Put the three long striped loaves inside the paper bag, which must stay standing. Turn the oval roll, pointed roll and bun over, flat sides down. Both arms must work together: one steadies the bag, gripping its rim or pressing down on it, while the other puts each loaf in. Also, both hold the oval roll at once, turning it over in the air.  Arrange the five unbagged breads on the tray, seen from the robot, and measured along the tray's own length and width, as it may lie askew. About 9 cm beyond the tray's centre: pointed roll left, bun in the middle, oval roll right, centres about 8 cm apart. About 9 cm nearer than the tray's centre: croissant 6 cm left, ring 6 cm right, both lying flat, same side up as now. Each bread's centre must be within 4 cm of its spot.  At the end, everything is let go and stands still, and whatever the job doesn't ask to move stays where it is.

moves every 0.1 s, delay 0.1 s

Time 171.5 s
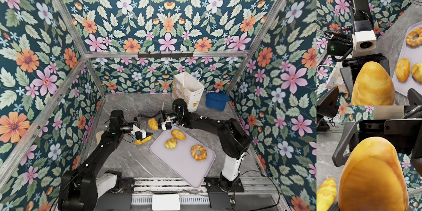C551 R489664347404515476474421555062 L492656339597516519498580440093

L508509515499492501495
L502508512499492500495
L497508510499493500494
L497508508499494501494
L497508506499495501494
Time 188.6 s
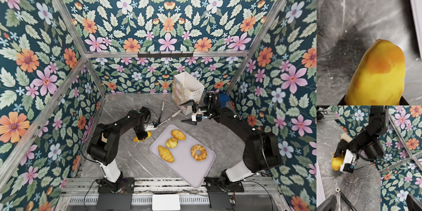C551 R530652356401516498486421560092 L470705347501600502544501410049

hold
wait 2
L513499493500504500500
L526497486500507500500
L537495480500509500500
L532496482500507500500
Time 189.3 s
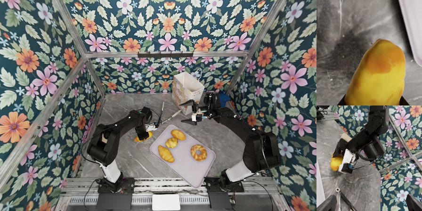C551 R530652356401516498486421560092 L476705344501600502539501408049

L530495482500506500500
L530495481499506501500
L535494478500507501500
L529496482500506501500
L527499481499506502500
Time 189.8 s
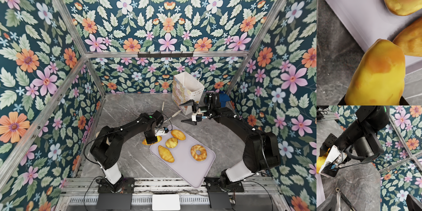C551 R530652356401516498486421560092 L490702336503600503526502404049

L527499480499506502500
L533499477499507502500
L527503480498506503500
L525506480498506504500
L526506478498506504500
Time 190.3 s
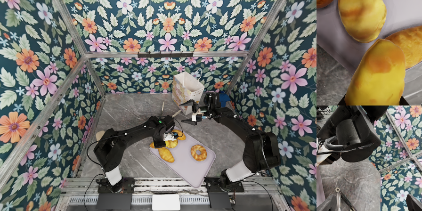C551 R530652356401516498486421560092 L502698329504600503517502401049

L531505474498508504500
L526505478499507504500
L525507479499506504500
L525508478499506505500
L531508474499508505500
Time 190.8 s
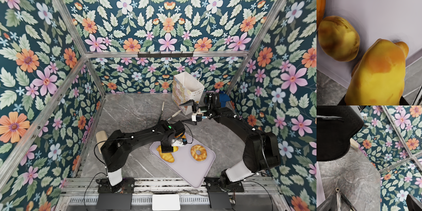C551 R530652356401516498486421560092 L513696321504600502506501400049

L525509479499507504500
L524511480499507504500
L525513479499507505500
L531515476499508505500
L526515478500507504500
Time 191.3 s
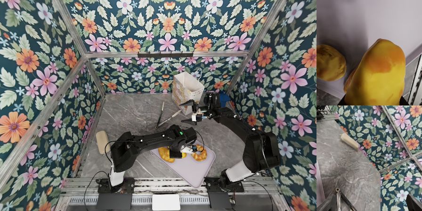C551 R530652356401516498486421560092 L527696312504600501493501400049

L524517479500507504500
L525519480500507504500
L532521477500508504500
L525521480500507504500
L519527483500506504500
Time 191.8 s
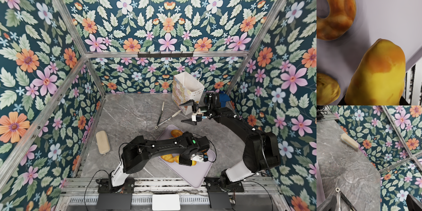C551 R530652356401516498486421560092 L540699304504600500481501402049

L512531488500504504500
L513533490500503504500
L513532489500504503500
L514528490501504502500
L511522493501503501500
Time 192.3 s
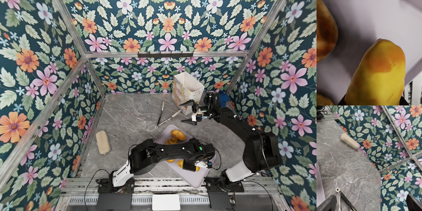C551 R530652356401516498486421560092 L543707300501600499477500403049

L508520496
L505521497
L503523497
L501525497
L499527496501501503500
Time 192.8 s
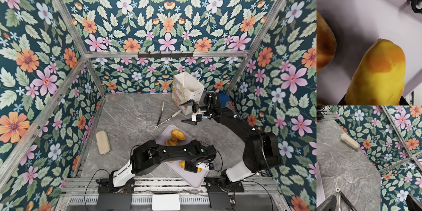C551 R530652356401516498486421560092 L546708300503600500477501403049

L497529496500501504500
L496528496500501505500
L496525496500501505500
L495522496500501504500
L495520496500501504500
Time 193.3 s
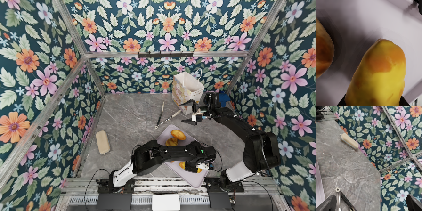C551 R530652356401516498486421560092 L546711300503600500477501403049

L495519496500501504500
L495518496500501504500
L495517496500501504500
L496512497501501503500
L499505499
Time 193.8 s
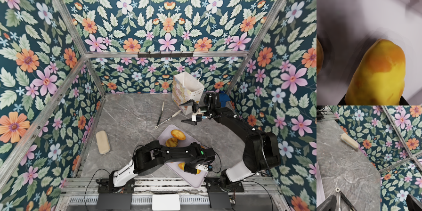C551 R530652356401516498486421560092 L545716299500600499476499403049

hold
hold
hold
hold
L500499501500500500517
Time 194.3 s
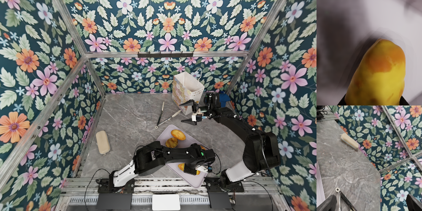C551 R530652356401516498486421560092 L545716299500600500476500403049

L500499500500500500517
L500499500500500500510
hold
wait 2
L500478500
L500457500
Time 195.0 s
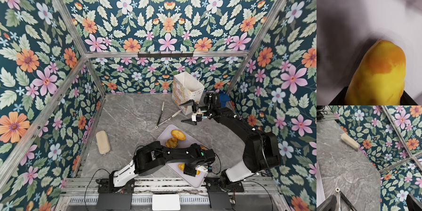C551 R530652356401516498486421560092 L545716299499600500476500403065

L487443503500500499508
L471438505500500499508
L451442508500500500515
L441448510500500500511
L437456514499500501516
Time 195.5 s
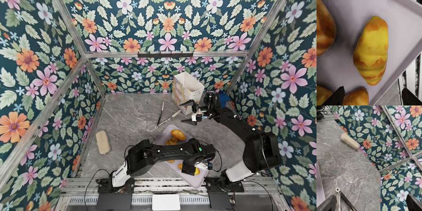C551 R530652356401516498486421560092 L536697300501600500476501403082

L438461514499501501511
L458473509500502501506
L475484503
L489493500
L493498499
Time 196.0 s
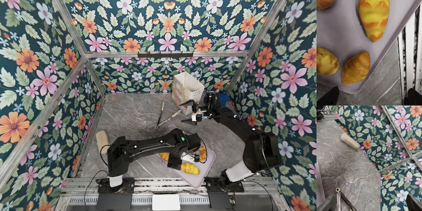C551 R530652356401516498486421560092 L522687304501600501477501403093

L494498499
L494498499
L495497500
L497496500
L498495500
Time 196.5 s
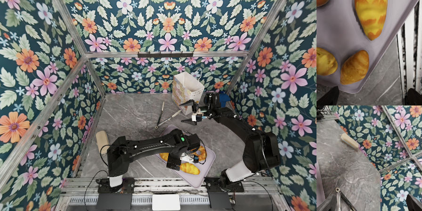C551 R530652356401516498486421560092 L521688304500600501476500403093

L499496500
hold
hold
hold
hold
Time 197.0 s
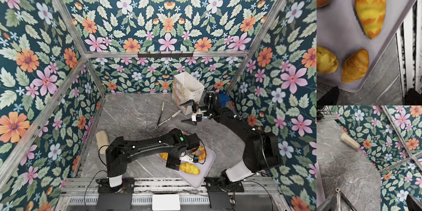C551 R530652356401516498486421560092 L520687303500600501475501403093

hold
hold
hold
hold
hold
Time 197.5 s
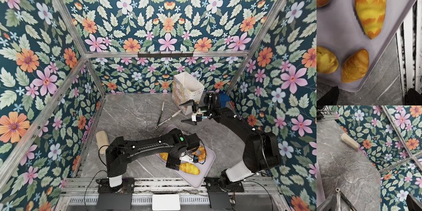C551 R530652356401516498486421560092 L520687303500600501475501403093

hold
hold
hold
hold
hold
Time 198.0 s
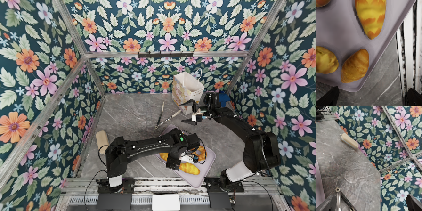C551 R530652356401516498486421560092 L520687303500600501475501403093

done
